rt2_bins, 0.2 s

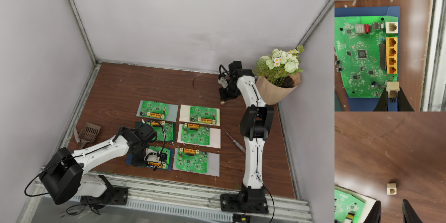R 530 -262 53, 17 6 -98, 33 -94 0, 30. L 149 138 51, -1 -19 -98, -100 10 -1, 15. Camera -149 36 959, 54 2 -84, 5 -100 2

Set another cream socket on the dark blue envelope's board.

0 129 128 120 128 128 130 163 128 129 124 128 128 130 224
